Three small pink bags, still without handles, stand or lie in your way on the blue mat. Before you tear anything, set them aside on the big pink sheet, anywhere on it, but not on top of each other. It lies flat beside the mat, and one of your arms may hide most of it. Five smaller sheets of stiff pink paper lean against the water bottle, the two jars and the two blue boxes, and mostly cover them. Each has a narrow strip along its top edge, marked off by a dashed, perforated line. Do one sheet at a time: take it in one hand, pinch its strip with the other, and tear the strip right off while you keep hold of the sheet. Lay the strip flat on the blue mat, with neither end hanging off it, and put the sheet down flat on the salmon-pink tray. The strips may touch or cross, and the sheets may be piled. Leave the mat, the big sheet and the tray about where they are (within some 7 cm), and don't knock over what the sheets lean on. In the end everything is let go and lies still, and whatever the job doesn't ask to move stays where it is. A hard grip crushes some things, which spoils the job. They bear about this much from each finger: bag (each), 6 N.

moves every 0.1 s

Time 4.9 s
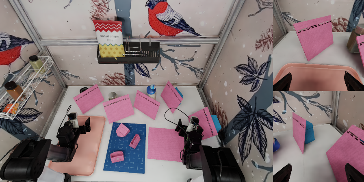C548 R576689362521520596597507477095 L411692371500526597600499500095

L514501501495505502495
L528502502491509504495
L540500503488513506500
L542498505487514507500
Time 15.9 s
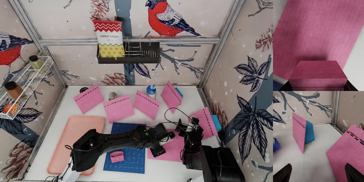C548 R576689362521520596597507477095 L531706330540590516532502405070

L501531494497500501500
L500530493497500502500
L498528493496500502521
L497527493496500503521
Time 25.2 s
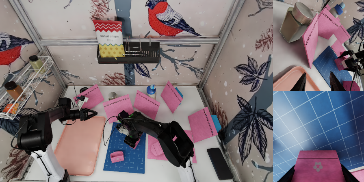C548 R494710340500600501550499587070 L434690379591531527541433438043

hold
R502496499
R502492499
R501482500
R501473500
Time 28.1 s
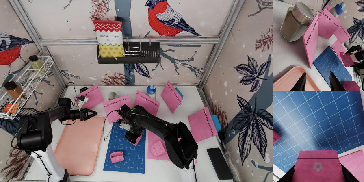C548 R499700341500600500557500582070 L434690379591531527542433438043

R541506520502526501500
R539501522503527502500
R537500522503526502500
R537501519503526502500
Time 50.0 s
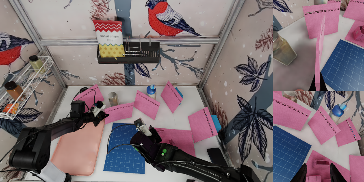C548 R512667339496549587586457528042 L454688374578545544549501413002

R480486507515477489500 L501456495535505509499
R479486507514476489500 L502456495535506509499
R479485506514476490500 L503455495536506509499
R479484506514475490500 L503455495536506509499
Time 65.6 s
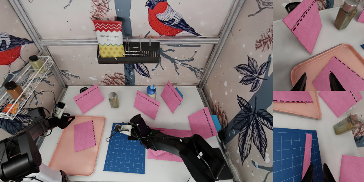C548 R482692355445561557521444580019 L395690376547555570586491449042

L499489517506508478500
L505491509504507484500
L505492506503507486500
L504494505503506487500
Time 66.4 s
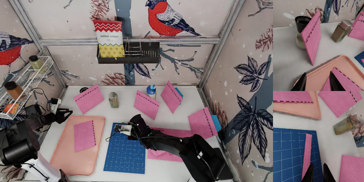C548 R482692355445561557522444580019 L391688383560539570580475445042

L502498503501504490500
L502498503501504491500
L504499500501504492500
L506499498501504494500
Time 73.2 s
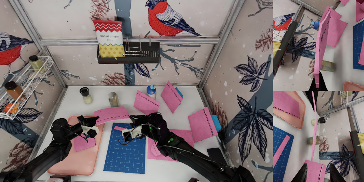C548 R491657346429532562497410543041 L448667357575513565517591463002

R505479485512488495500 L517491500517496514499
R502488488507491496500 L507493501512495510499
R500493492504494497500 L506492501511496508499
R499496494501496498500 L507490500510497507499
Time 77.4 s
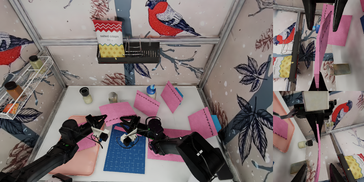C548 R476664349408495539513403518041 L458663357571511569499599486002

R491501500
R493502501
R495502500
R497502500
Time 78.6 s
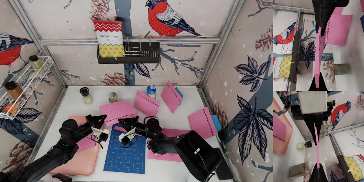C548 R474663350408494538514403519002 L458663357571511570499599486002

R501504498499504499498 L500500501
R503504497499507498498 L499501502
R506504496499509498498 L497501504
R510503495499510497498 L495500505
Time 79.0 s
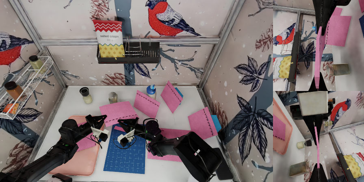C548 R474663348410494543516403519002 L458663356572511568499599485002

R513503494499509497498 L493499508
R514503495499508497498 L490499511
R514502497500506497498 L488498513502495500499
R515501497501504498498 L484496516503493500499
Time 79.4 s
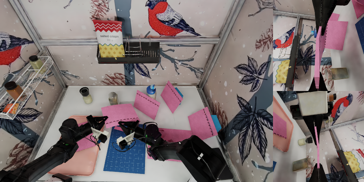C548 R475664346412495548516403520002 L459664355577512563498599484002

R515500495501502498498 L480495518503492500499
R517500494 L477496521503491500499
R518499495 L475495523503490500499
R515497498 L482496517503492500499
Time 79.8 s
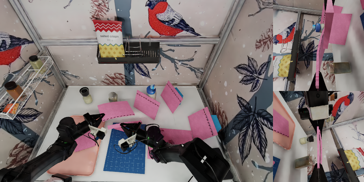C548 R478665344413497549515403521002 L454663360573510568500599486002

R510495499 L494499508501497500499
R508495499 L496501505
R508496499 L497502505
R508496499 L497502505
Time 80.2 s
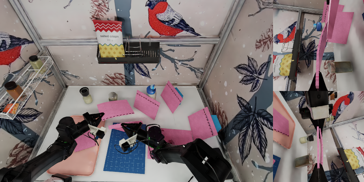C548 R479665344413497550515403520002 L454663360572509569500599487002

R506495499 L496502505
R502497498 L497501504
R500500498 L498500502
R499502498
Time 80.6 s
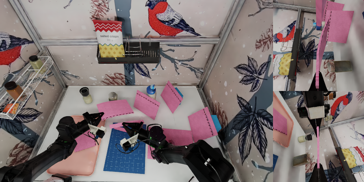C548 R480664344414496550515403518002 L453663361572510569500599486002

hold
hold
hold
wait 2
R500515503493504498498 L496502493497493501499
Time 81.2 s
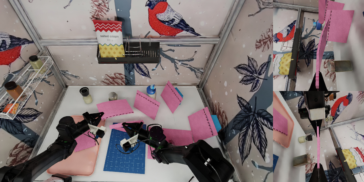C548 R480664344413497550514403518002 L453663361571510570500599486002

R499529506486507497498 L492505486494485501499
R498542509479510495498 L487508479490479501499
R497550511475512494498 L485518476486476500499
R496553513473514494498 L479531479481473501499
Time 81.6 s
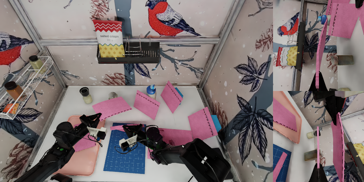C548 R480672345416507555512405530002 L452657356561507579503599489002

R495551515474515495498 L476539481478470501499
R493545517474516496498 L473541480478469502499
R492539518475517496498 L471540480479468503499
R493533516475517496498 L467538479481467503499
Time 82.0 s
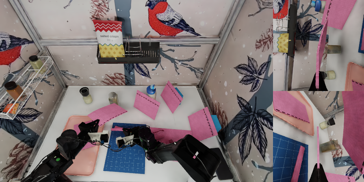C548 R478688349426529561512416554002 L448663348539522590507596473002

R494532513475516495498 L464533479483466504499
R496535510474516494498 L461525479487466504499
R498538507473515493498 L460517479490465503499
R499543505475514493498 L456515478493465504499
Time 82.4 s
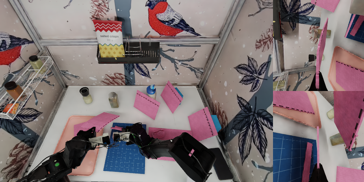C548 R476696353436546562516430569002 L442669342513535593512592464002

R500547503477513494498 L453515478496465505499
R500544500482510495498 L450517480498465508499
R499537499488507497498 L451519481499467510499
R497524500493505499498 L453518485501469512499
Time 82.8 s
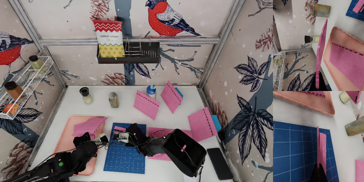C548 R478709352445560557519442579002 L431675337483539590517592464002

R495515502497503501498 L455516488503470513499
R493508503499503502498 L457518492504472515499
R492504504500502503498 L460519494505474516499
R492500504501502503498 L467524495506480512499
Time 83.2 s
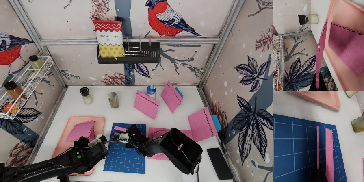C548 R478713352446563556519444581002 L423683336457537582511593465002

R492498504501501503498 L474527496507485509499
R492497504501501503498 L481530495507491505499
R492497504501501503498 L485534495505495504499
R492497504501501503518 L489529496505498502499
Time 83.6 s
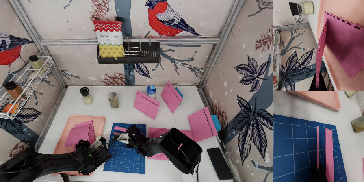C548 R478713352446563556519444581002 L418694336445532577509594468002

R492497504501501503518 L492523497505499502499
R493496503501501502514 L493515498505499502499
R496497501 L493511497504499503499
R499486492 L491506496503499503525
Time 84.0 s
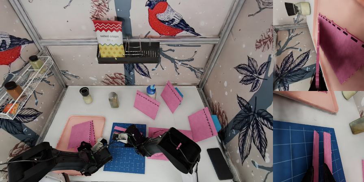C548 R476712353445561557521444580019 L419701336445531578512595471005

R503475485 L490505495502499505525
R509463483 L489502494501499506517
R516455485 L488501493500499507500
R528462489498504500500 L488503493494500504500
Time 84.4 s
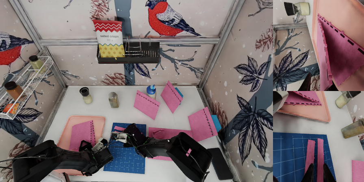C548 R476699349442557558523442579019 L419703337445531578514595472026

R537474487495506500500 L489507492489500503500
R546488486491508501500 L489512491483500501500
R550493487489511502500 L490517490479501500500
R551496488488512505522 L491520489476502500500
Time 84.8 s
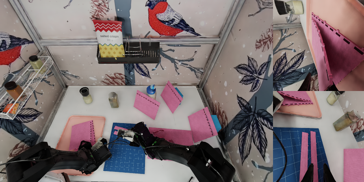C548 R486692347445557561531446578019 L418705337446539574518592464026

R549497486488512507522 L493520489475502499500
R550500486487513509512 L499516475476503500500
R548502485487513510500 L504509462477503499500
R547503485487513511500 L506499453481502500500
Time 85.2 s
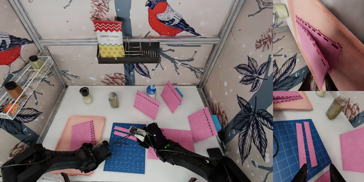C548 R502688345449557565549458576041 L422708332452557567521581446026

R546504484486513511500 L500492449484500501500
R546505484486513511500 L490479456491497505500
R545505483487513511500 L482467464497495508500
R545507482487513511500 L478457474502494510500
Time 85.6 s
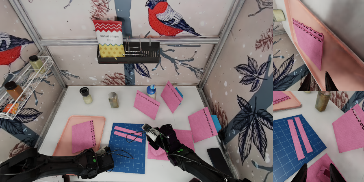C548 R515686343452555568564470570041 L427704323456563564522577440026

R544508481487512511500 L477452480506494511500
R543509481487512512500 L476464485504495512500
R542510480487512512500 L476476489502496512500
R540511479488511513500 L477485493501498511500
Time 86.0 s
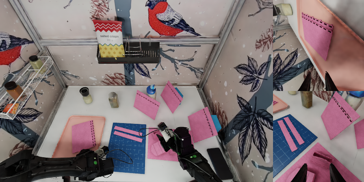C548 R533684341458554573581485557041 L425695319452559565524580445026

R539511478488511513500 L481489495500499510500
R537511478489510514500 L484490496500500509500
R535510478489510515500 L485491496500501509500
R534511478490509516500 L487492497500501508500
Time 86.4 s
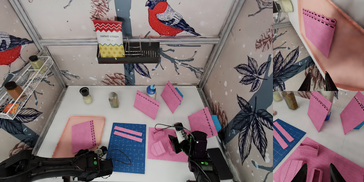C548 R549683338466552578591499541041 L423693319449557565522581445026

R531512478492509517500 L489494498500501507500
R529511479494508518500 L491496498500501505500
R526510480496507518500 L494498498499501504500
R526508482497507518500 L496500498
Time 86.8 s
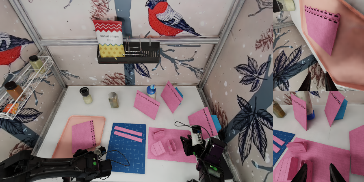C548 R563683335473549583596513524041 L421692319448555565518582446026

R525508483498507519500 L498501499
R525507485500507519500
R525503487502508519500
R525499489505509518500
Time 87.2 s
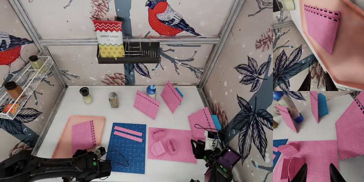C548 R578687330480547586594534504041 L421692318447554565517582445026

R527496491506509517500
R515492495506504511500
R516490497507504509500
R516490498507505507500
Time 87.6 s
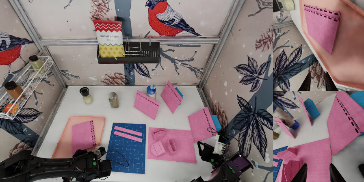C548 R587689328483543589588548493041 L421692318447554565517582445026

R520490497507507508500
R512492499506504506500
R510491499506503505500
R508491499505503505500
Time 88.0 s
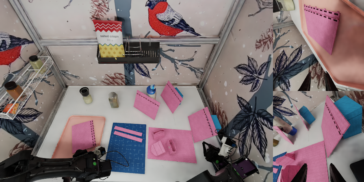C548 R592689327487540591584553489041 L421692318447554565517582445026

R510492498505503506500
R508492499504503505500
R507493499504502505500
R505493499504502504500
